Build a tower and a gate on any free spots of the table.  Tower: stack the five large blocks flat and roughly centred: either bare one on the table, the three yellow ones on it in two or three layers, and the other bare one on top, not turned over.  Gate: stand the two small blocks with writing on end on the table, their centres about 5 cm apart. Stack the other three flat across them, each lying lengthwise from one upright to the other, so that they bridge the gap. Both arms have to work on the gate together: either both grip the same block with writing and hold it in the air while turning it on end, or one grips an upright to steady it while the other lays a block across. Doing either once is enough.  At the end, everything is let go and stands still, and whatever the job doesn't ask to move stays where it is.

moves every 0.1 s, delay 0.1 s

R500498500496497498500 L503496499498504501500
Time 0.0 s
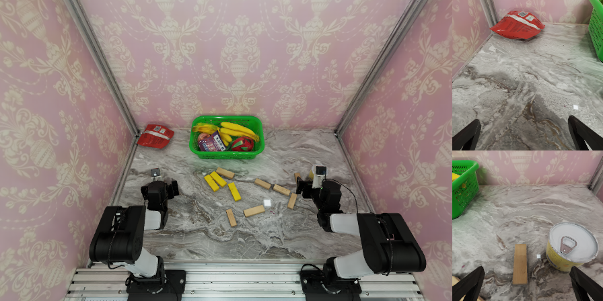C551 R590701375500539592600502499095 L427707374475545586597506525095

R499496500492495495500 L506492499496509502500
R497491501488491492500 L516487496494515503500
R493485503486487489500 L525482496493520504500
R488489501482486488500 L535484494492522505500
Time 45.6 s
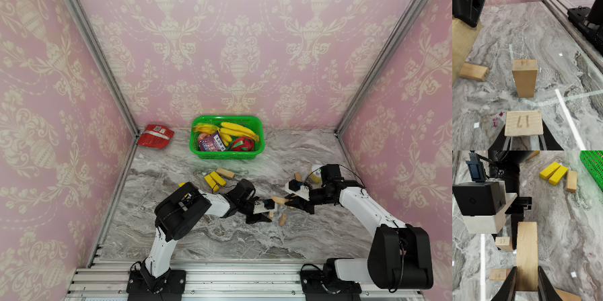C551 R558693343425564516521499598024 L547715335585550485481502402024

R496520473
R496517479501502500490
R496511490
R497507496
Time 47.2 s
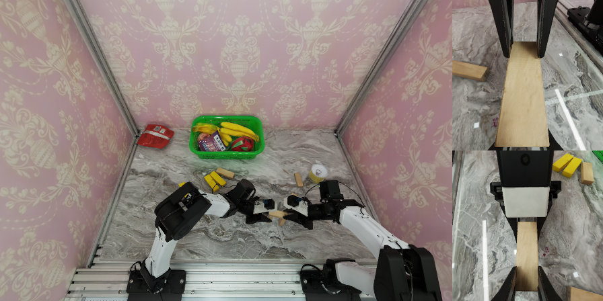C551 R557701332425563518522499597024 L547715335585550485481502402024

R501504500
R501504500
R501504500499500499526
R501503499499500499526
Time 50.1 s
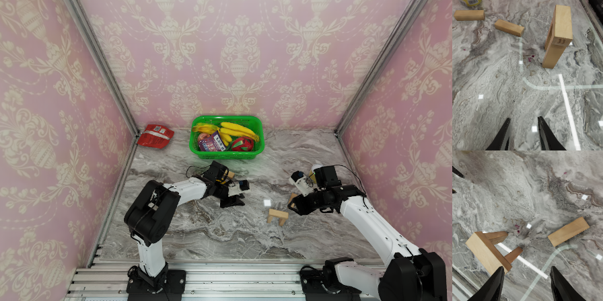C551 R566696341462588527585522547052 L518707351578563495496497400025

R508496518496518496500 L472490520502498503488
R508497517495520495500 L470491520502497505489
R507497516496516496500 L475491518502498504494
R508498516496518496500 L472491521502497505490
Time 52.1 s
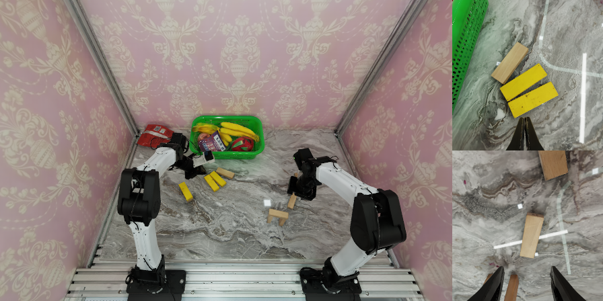C551 R573707355495600505594507468052 L476703383560579513519502402000

R505501504496513495500 L486517512498498505500
R504500504497510496500 L488515510498498504500
R503501505499507496500 L492515509498499503500
R503503505501504497500 L494513507
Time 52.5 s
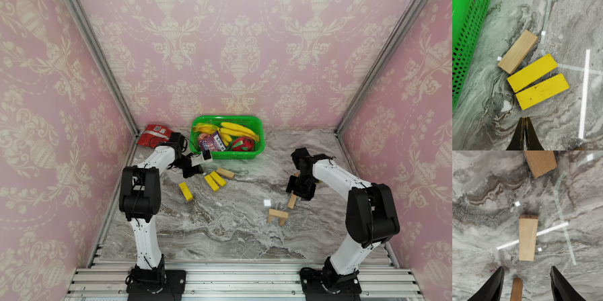C551 R573709355497600500590502457052 L473706385557581513521501402000

R503505504501503497500 L496514507
R503507505501502498500 L497515507
R503510504 L498515508
R504511503 L498514509
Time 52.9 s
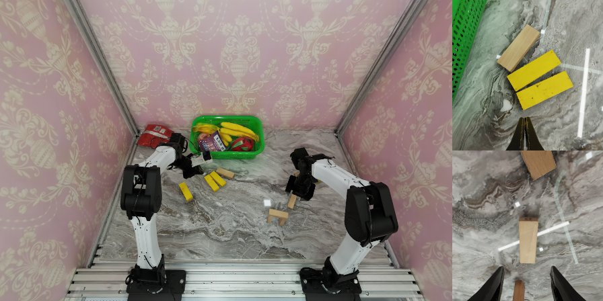C551 R573710356498600500590502456052 L473709386556582512521500402000

R504507502 L498512508
R503504503 L498509507
R503502503 L498506506
R503502503 L498506506
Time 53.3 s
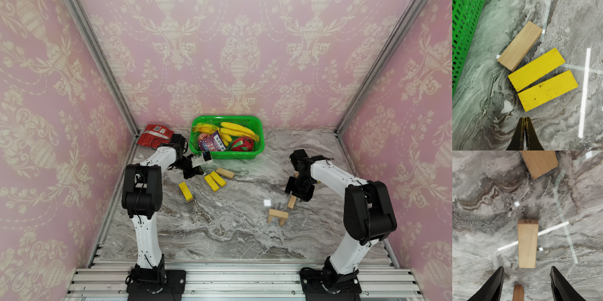C551 R573712356498600499590501455052 L473711387556582513521500402000

R504502502 L498506505
R504502502 L498506504
R504501502 L498504502
R503501501 L498501501
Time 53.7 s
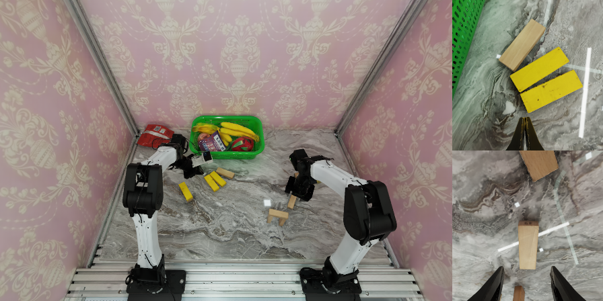C551 R573712356498600500589501455052 L473712388556582512521500402000

R502500501 L498499502
hold
hold
hold
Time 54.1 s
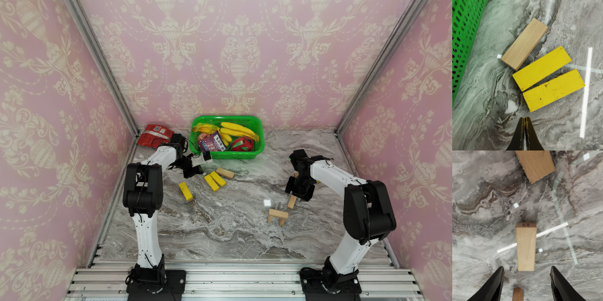C551 R574712356500600500589500455052 L472712389556582513521501402000

L500501498
L500501498
L500501498
L500501498
L500501498
L500501498
L500501498
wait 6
R499509501 L502510502
R499519502 L503518506
R499525502 L503524507
R500527500500501500500 L504523509
R500521500 L504515510
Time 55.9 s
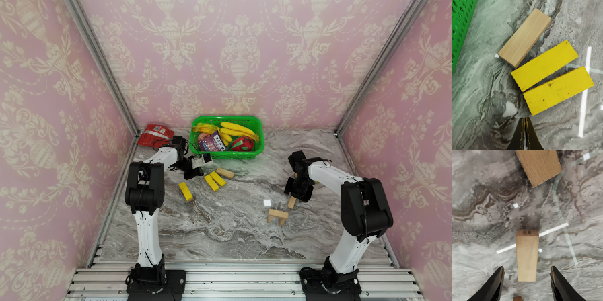C551 R574717357500600499589500455052 L472718389556582511521498402000

R500515502 L505508510503499500500
R500509501 L505503508504500500500
R500506500 L504502507503500500500
R500504498 L503502505
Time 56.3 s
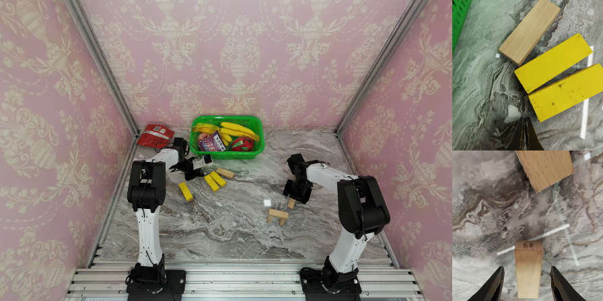C551 R574721357500600500589500454052 L472721391556582512521500402000

R500504496 L503502503
R501504496 L504501502
R501504496 L504500503
R501503496 L506500500
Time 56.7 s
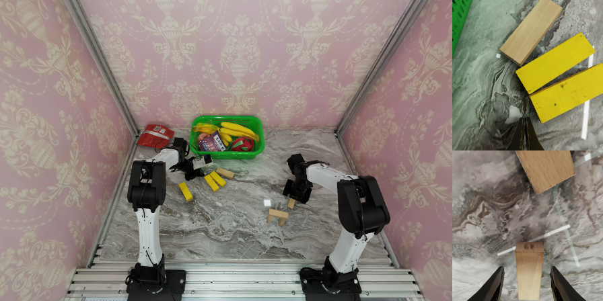C551 R574721357500600501589501454052 L472721391556582512521500402000

R500502498 L507500496
R500501499500500500460 L511500489
R500500500500500500460 L515499482
R500500500500500500465 L518498477
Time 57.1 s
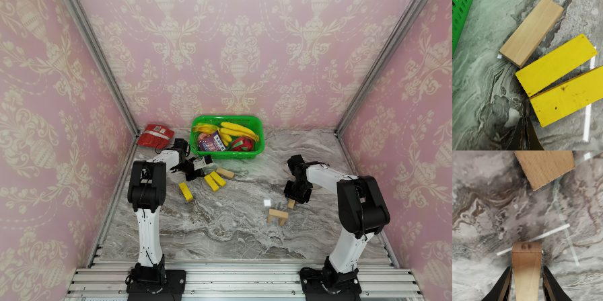C551 R574722357500600500589500454029 L474722390556582514522502402000

R500500500500500500477 L520498474
R500500500500500500477 L519498474
R500500500500500500477 L517498474
R500492500 L511497481
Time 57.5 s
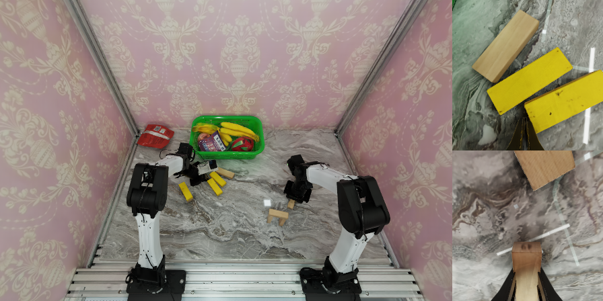C551 R574722357500600500589500454024 L479722384557581514521502402000

R500484499 L506497488
R499481499500496500490 L502489494
R499478500501491500490 L501481494
R498474503502485500490 L501479495497494502514
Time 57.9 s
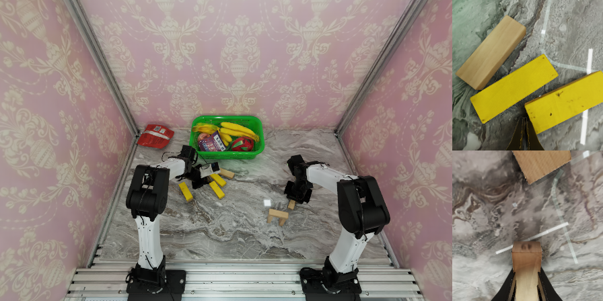C551 R574721356500600498589499455024 L481722381557581513521501402000

R497471504503479501490 L501478496497489502507
R496468504504476501490 L502475499496483502509
R495468502504474501490 L503474500495478503500
R494469501503473500490 L503475500494475503512
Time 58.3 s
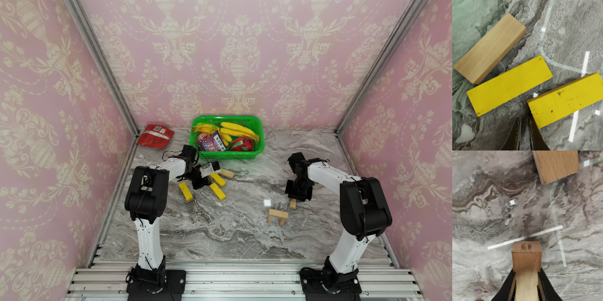C551 R574717356500600498595499469024 L481720379553584513531496405009

R493469501503472500490 L503477498493473503509
R493469500502472500490 L503479496493472503513
R494469499503472500490 L502480496493471503508
R494469499503472500490 L502480496493471503512
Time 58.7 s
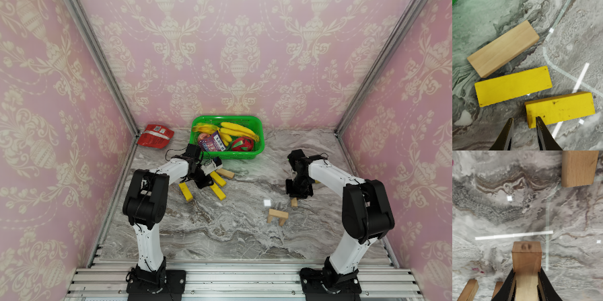C551 R573712355500600498600500492024 L483716378546587518552490415025

R493469499503472500490 L502480496493471503509
R493469499503472500490 L502481496493470503513
R493469499503472501490 L502480495493470504508
R493469497503473501490 L502479496494470504512
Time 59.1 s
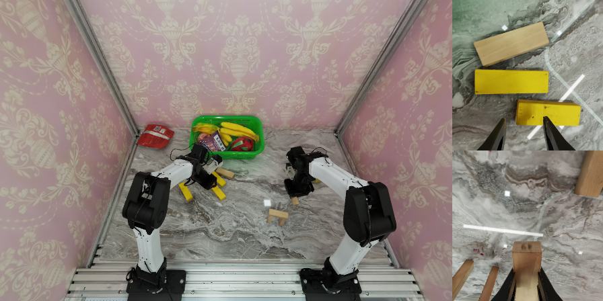C551 R571706355500600498599500516024 L485715376537591520572485433041

R492469497503473501490 L503477498495470503509
R491469497503472501490 L503474500496470503513
R491469496502472501490 L504473501496470503508
R492469496502472500490 L504473500496470503505
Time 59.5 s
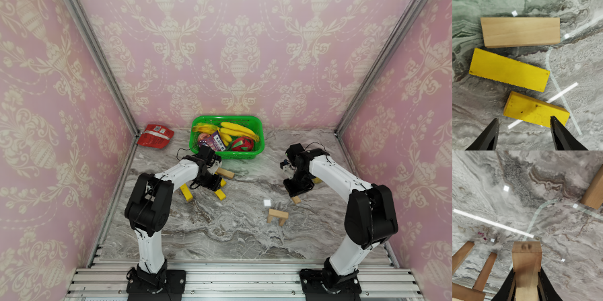C551 R569701354500600498592500538024 L486714373527595518588484455057

R492470495502472501490 L504475498496470503500
R492470494503472501490 L503480496495470504500
R492470493503473501490 L502483494494470504500
R491470493503473501490 L502485494493470504500
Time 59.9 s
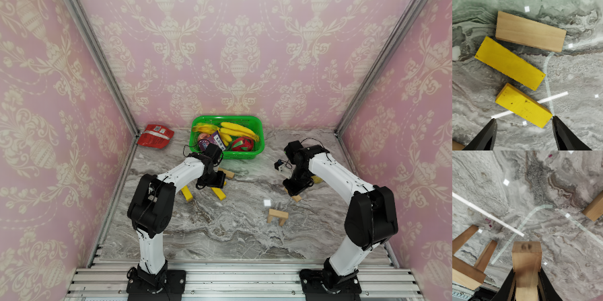C551 R567697353501600498581501559024 L489710371520596518597484481059

R490470493503473501490 L501489493492470505500
R490471493502472501490 L501494492491470505500
R491471492502472501490 L501496490491471506500
R490472491502473501490 L501497489491471506500
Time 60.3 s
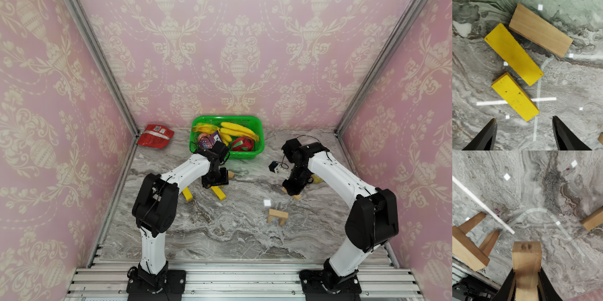C551 R565692352501600499565500576024 L491707370513598514599486508059

R490473489502473501490 L501497489491471506500
R489477487502473501490 L500499490491471506500
R488479486503473501490 L498501491491471507500
R490485487503474502490 L496503493491472507500
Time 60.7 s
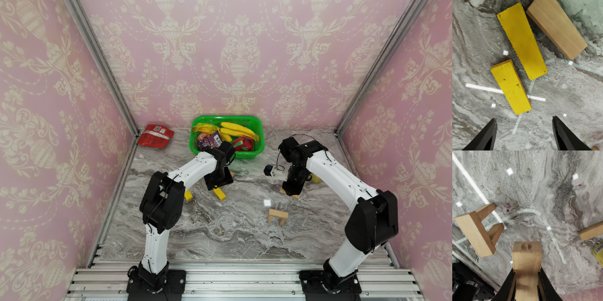C551 R562688349502600499545500589024 L494708367507599508594491534059

R492490488502476502490 L495504494492474507500
R495495488502483501490 L494505495495482505500
R495498488501488501490 L494505496497489504500
R494499490502492502490 L495505497499494504500
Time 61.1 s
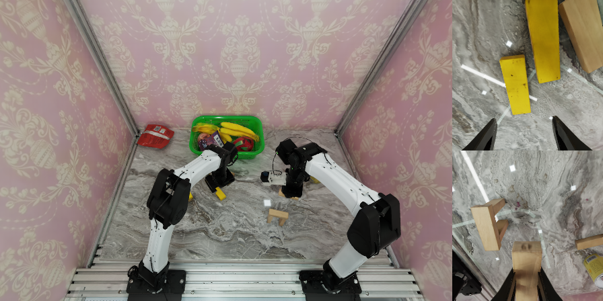C551 R560688347502600499528500596024 L494710367503600501584497554059

R494497493503495502490 L495507497499496503500
R494497493503496502490 L495510497499497503500
R494497494503497502490 L495511497500498503500
R495495495503498502490 L496508498500499503500
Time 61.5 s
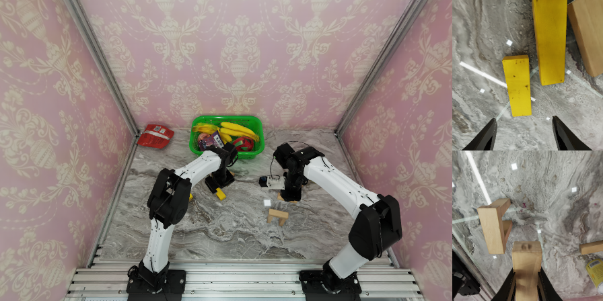C551 R559690344502600499524501597024 L494712366502600500582498557059

R497493497503498503490 L497505499500499503500
R497491498503499503490 L497502500
R498491498502499502490 L497501499
R498491498502499502490 L497500500
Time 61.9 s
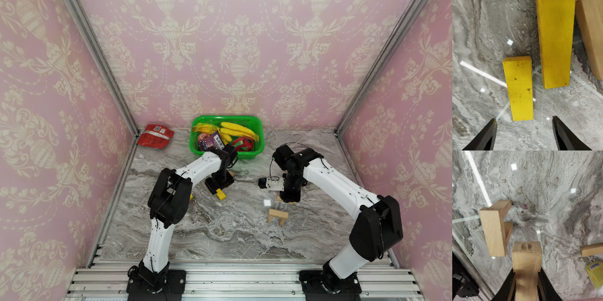C551 R558690344502600499523500597024 L493713366502600500582499557059

R498492497502499502490 L497500500
R498492498 L497500500
R498494498 L498500499
R499498498 L498500499
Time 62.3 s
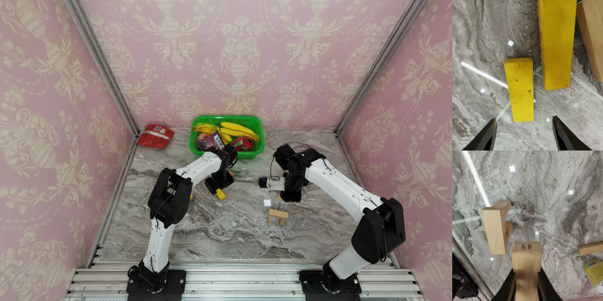C551 R558689344501600502523498597024 L493714366501600500582499557059

R499500498
hold
hold
hold
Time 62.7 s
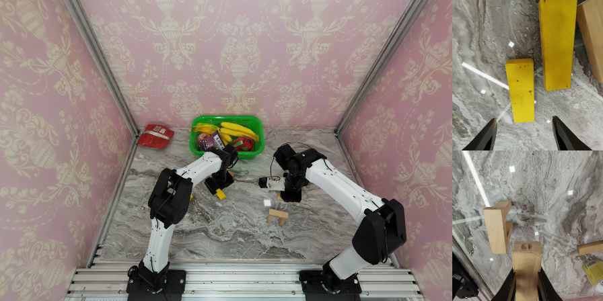C551 R558688344501600502523498597024 L493714366500600501582500557059

hold
hold
hold
hold
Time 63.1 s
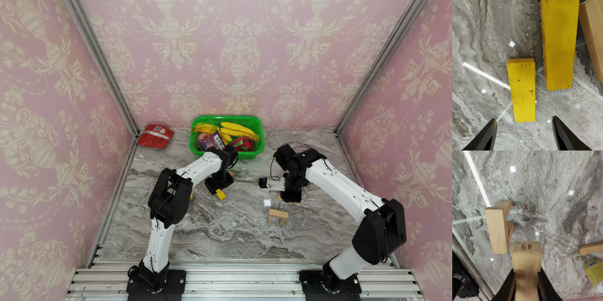C551 R558688343500600501523499597024 L493714366499600500582500557059

R493510491 L502508497
R487520482 L504516494500499500500
R487522480 L504518493
R488521484500502501490 L505520495500498500500
R487518490502504503490 L505519499501497499500
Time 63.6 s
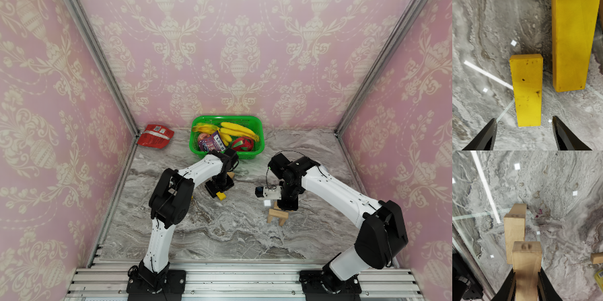C551 R555694337502600498519501598024 L493717363498600498582502558059

R489516492502504503490 L504516501502498499500
R490512494502504502490 L503514501
R494506500503504502490 L503508503
R496503503503503502490 L503505503
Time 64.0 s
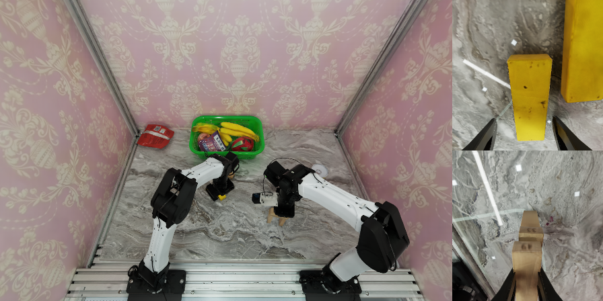C551 R552698333501600498520502598024 L493722363498600498581503559059

R499502503502503501490 L502503503
R500502502 L502503502
R500502502 L501503501
R500502501 L501503501
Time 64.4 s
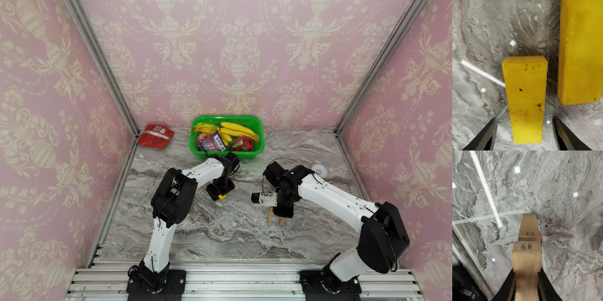C551 R551698333500600499521501598024 L494722363499600499581501559059

R500502501 L501502500
hold
R500500501501500500526 L501501500500500500460
R500500501500500500526 L500500500500500500460
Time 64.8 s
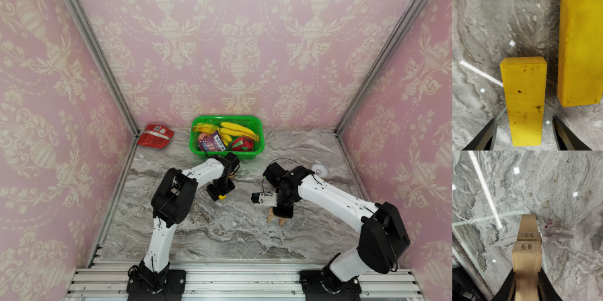C551 R551699333499600500523500597025 L494723363499600500581501559050

R501500500500500500522 L500500500500500500460
L499500499499500500472
L499500499499500500472
L499500499499500500472
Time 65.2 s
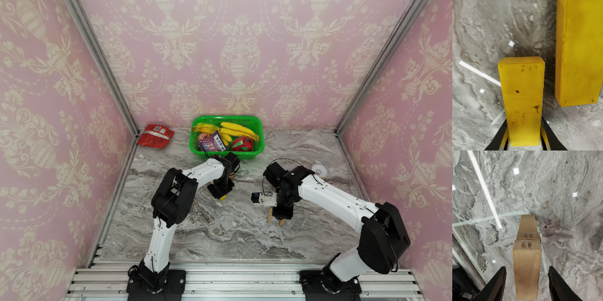C551 R551699333499600500523500597048 L494723364499600500581500559029

R501492500 L499492499
R501484500 L499484499
R502476502500505500500 L498479499
R503469506501510500500 L498474501
R511470515500518500500 L494468505502502498490
R519475522499523499500 L490464506502503498490
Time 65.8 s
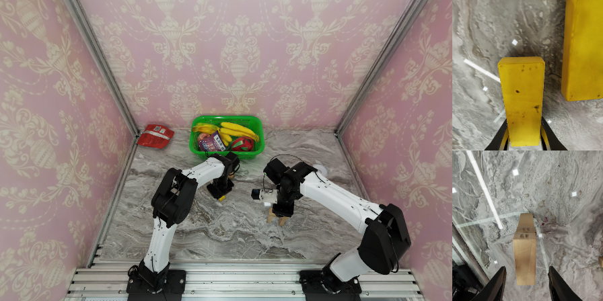C551 R551693335498600501527499596048 L493721362497600497581504559029

R526485529498526499500 L484461508503503498490
R527496532497526498500 L479457512504503497490
R518503522496518498500 L485462511505503497490
R517507524497518498506 L483465510505504497490
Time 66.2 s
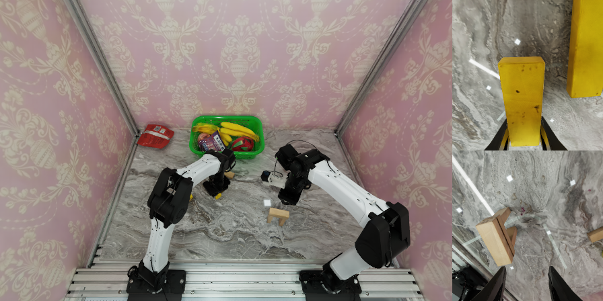C551 R559687344498600503551499586048 L488716363496600496581506558029

R519507528498520499506 L481467509504505497490
R514505524498516499500 L485470508504504497490
R517508529499518499500 L480470509504503497490
R518509532499520500500 L479470508505504497490
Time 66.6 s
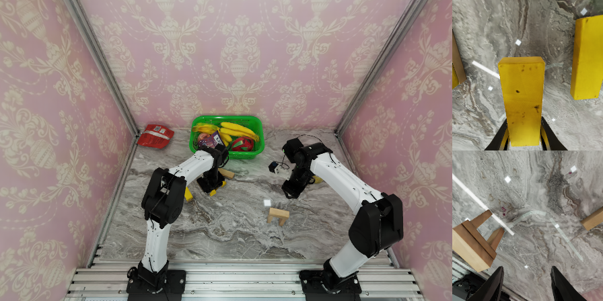C551 R565689350499600501566500575053 L483713364496600495582506557029

R513508527500515500500 L484472507505504497490
R517511531500518500500 L481473507505504497490
R517512532500520500500 L477475505504504498490
R512510529501516500500 L481479503503504498490
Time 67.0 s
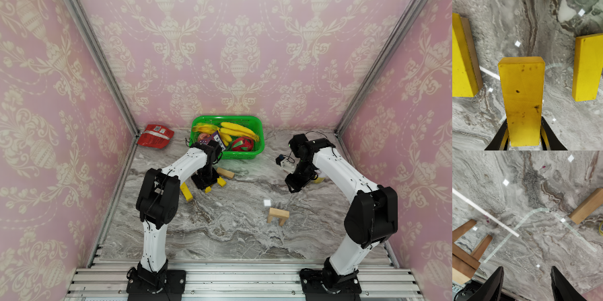C551 R570692357500600500578500562053 L478709366497600497583504555029

R515513532501518500500 L477481502503504498490
R518515533501521500500 L475483501504504498490
R514512529501517500500 L480484501504504498490
R517515531500519500500 L482487501505504498490
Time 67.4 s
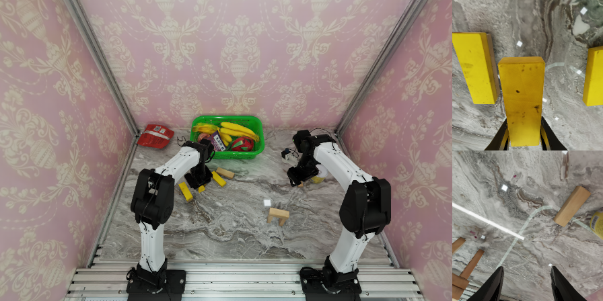C551 R575695366500600500588500547053 L470708366497600495584505554029

R518517533500521500500 L486490502505504498490
R514513529500517500500 L490490502505504498490
R516518528500518500500 L488493502506502498490
R515518526500518500500 L488495502507502497490
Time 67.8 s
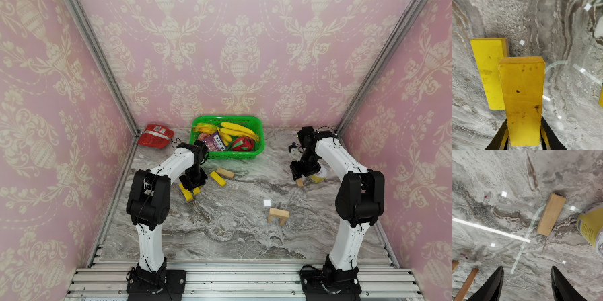C551 R580699373500600500595500530053 L466710364497600494585506552029

R514516527501517500500 L489496501507502497490
R513519524500517500500 L493491506507501497490
R510519520500515500500 L498487511508501497490
R508519517500514500500 L501484511508501497490
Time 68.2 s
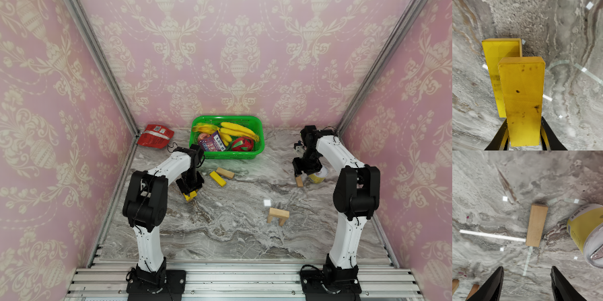C551 R584703379500600500599500514053 L463713362497600493586506551029

R506516515500511500500 L501484509507501498490
R504515512501507500500 L500484508507501498490
R503514510501504500500 L500484508507501498490
R502515508 L500486507506501498490
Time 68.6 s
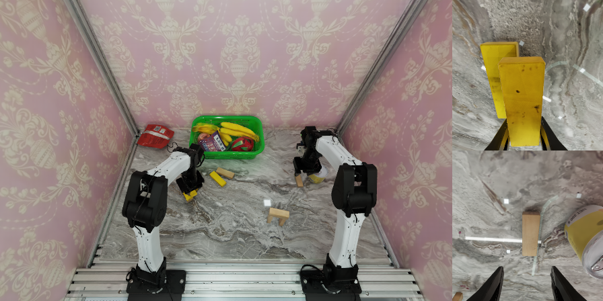C551 R586706382500600501600500505053 L463712363498600496586504551029

R502518505 L499492505503501499490
R502521502 L499498502
R502522501497501500500
R502519501497501500500
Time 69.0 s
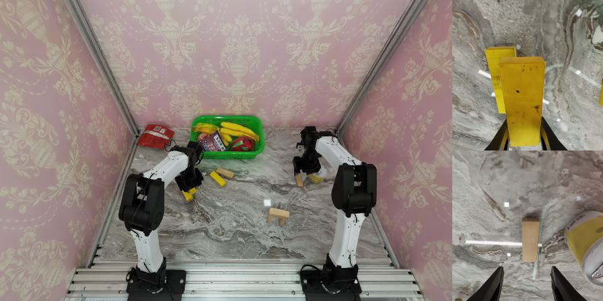C551 R586708383500600503600500504053 L463709364499600500586501550029

R502516501
R502514501
R502513500
R502513500497501500500
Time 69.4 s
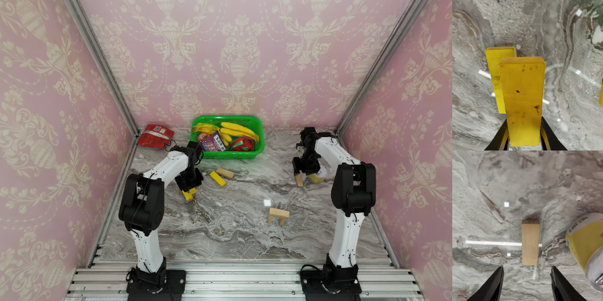C551 R586709383500600503600500504053 L463709364499600500586501550029

R502513500497501500500
R502512500
R501507500 L500502499
L500502499
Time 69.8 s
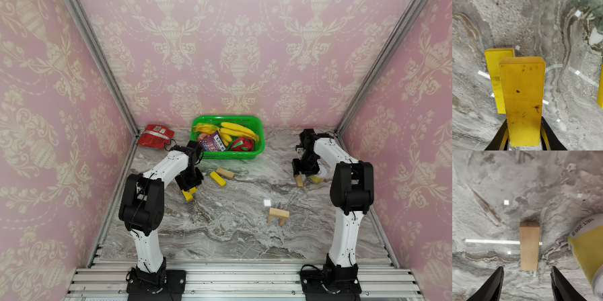C551 R586712383500600500600500503053 L463708365499600501586500550029

L500502499
L500503499
L500503499
L500502499
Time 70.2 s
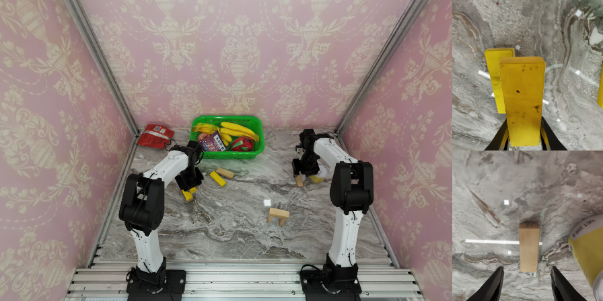C551 R586713383500600500600500503053 L463709365499600500586501550029

hold
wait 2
R501508501 L494507496
R501518501 L488513492500499499490
R501523501 L485517489
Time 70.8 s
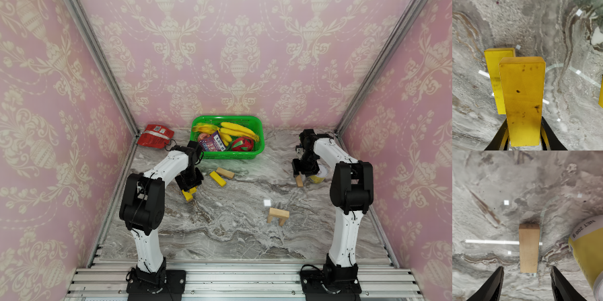C551 R586713383500600500600500503053 L462710364499600499586501550029

R501526502500501499500 L485515490
R501521504 L492505497504501498490
R501516504 L496501500505501498490
R501509504 L498500499503501498490
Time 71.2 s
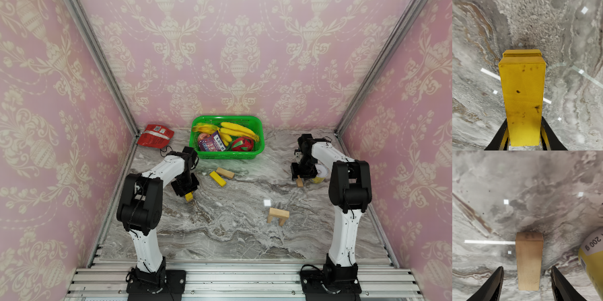C551 R586720383500600500600500502053 L458715361498600497586503551029

R501505503 L499499499502500498490
R501504502 L499499498
R501504500 L500499498
R501504500 L500499497
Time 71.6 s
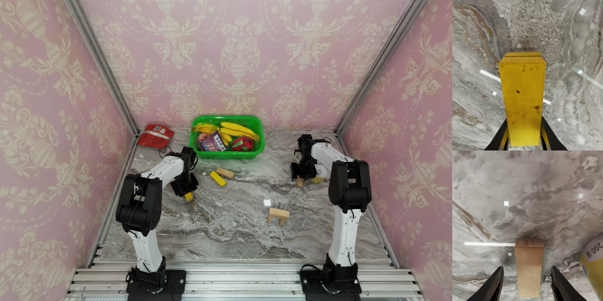C551 R586721384500600501600500502053 L457715362499600499586502551029

R501504500 L500499497
R501504499 L500499497
R501502499 L500498498
R501501500500500500460 L500498498500500500525
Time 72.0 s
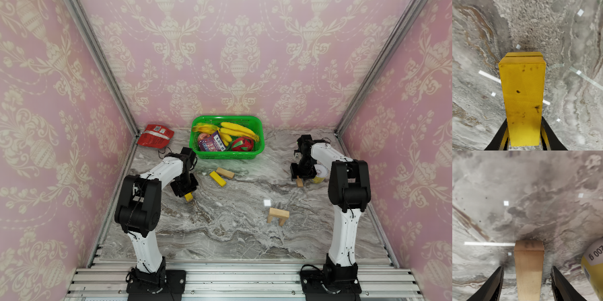C551 R586721384500600501600500502053 L457715362500600500586501551029

R501500500500500500460 L500498499500500500525
R501500500500500500463 L500498499500500500523
R501500500500500500476 L500498500
R501500500500500500476 L500498500
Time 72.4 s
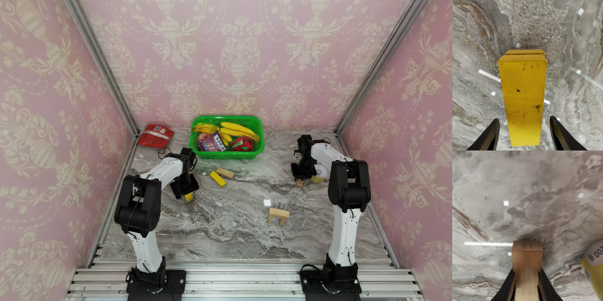C551 R586722384500600501600500502024 L457715361500600499586500551054

R500500500500500500476
hold
R500492500 L500492500
R500484500 L500484500
